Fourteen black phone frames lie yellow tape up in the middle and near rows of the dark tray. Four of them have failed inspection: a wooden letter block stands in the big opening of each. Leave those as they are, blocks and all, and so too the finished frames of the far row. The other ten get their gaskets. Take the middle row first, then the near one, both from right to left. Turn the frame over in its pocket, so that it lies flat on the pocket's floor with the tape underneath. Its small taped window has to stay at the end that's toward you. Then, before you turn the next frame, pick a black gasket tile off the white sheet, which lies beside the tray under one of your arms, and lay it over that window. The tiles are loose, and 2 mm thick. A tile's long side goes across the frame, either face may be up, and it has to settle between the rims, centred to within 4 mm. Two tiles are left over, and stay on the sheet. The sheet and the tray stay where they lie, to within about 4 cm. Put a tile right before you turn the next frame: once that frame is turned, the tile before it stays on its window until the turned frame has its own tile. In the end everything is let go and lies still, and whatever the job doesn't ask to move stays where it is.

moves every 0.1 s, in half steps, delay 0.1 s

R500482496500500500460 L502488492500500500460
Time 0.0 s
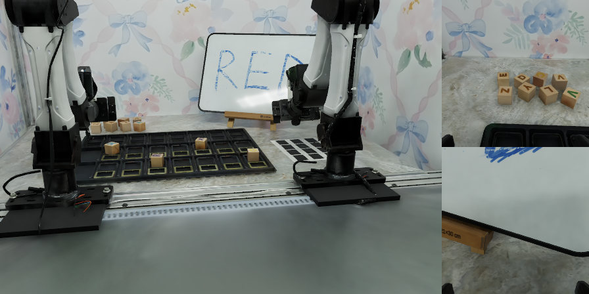C519 R557575547501544590600493502094 L406562521482516597598499518094

R501464489500500500460 L503476483500500500460
R503422479500500500460 L520444465505506496460
R503390470501498498478 L535422449509512491472
R487398461486488488486 L574418441513530480482
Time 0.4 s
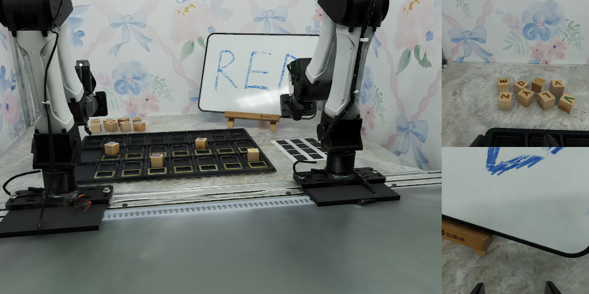C519 R557564544501541591600493502036 L408552517483510598599497517032

R473430450469478474500 L606432442515546469495
R458496444448464457500 L631454445509562464500
R452544439437456449500 L641460448506570460500
R451568436435448443500 L643450449509574459500
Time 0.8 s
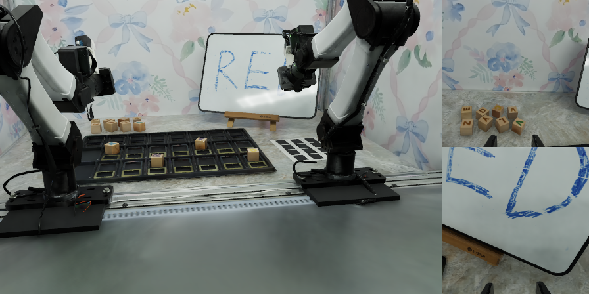C519 R551551540495550587597482516033 L425535508510495599598483490028

R448564437438442443500 L643440449509578459500
R446552440443438445500 L643428449510580462500
R445542442447436447500 L642412447513582461500
R445538442449434451500 L639390445516580463500
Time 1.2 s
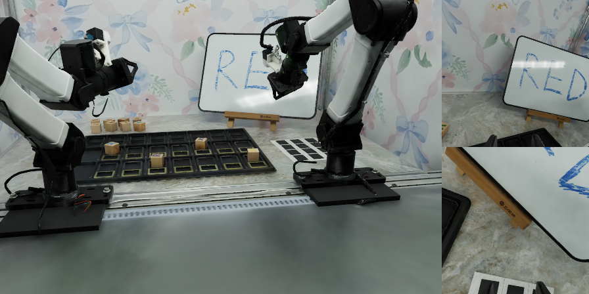C519 R542557534489573568581467548033 L446528500545486588582466453028

R449536439450432454500 L631380442519580462500
R450534438451430457500 L616384444518574469500
R450532438451428457500 L603390443518568471500
R451530436452428459500 L581406449515554477500
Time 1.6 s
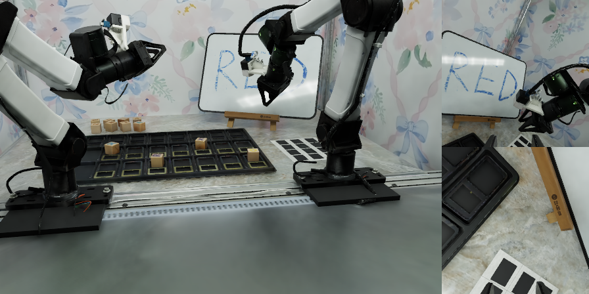C519 R533561528488588546552466578033 L466517495571477566553457427028

R454530435451426461500 L562416455516544479500
R458528435451428465500 L547428462514536483500
R461526435451430468500 L541438468512532486500
R466524438454436472500 L528450474510522490500
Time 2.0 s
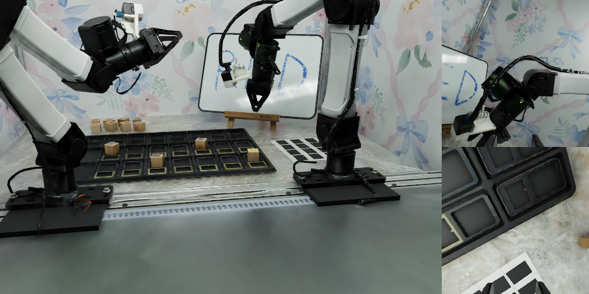C519 R524564524492597524517478596033 L475509490581469550535456417028

R471524438456440473500 L514458478509514491500
R480536445463452480500 L504468484508508493500
R490550448468462484500 L502472488507506495500
R501550457475474488500 L503474490507504495500
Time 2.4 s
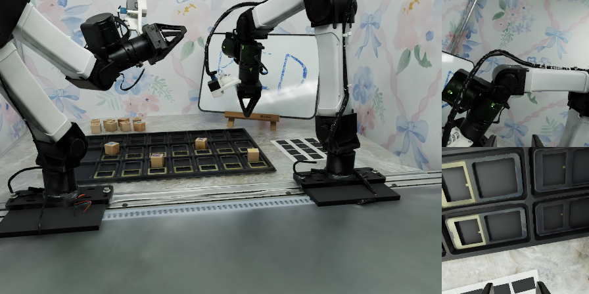C519 R518569519497600509491491599033 L477507489582467546530456415028

R505544466482484492500 L503474490507504495500
R508532470485490494500 L502478492507504495500
R506522473489492496500 L500486496504502497500
R504514477489494496500 L499494497
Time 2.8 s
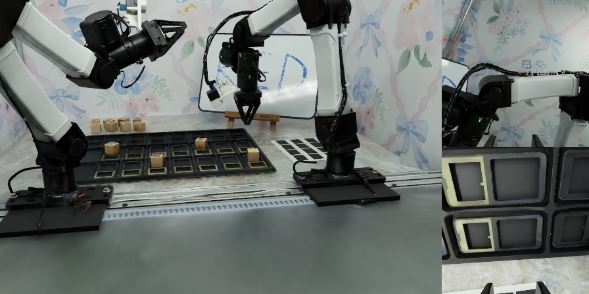C519 R518573518499600505487495599033 L477504488582464544528459413028

R505512475489494496500
R506512476489496496500
R506512476489496496500
R506512476489496496500
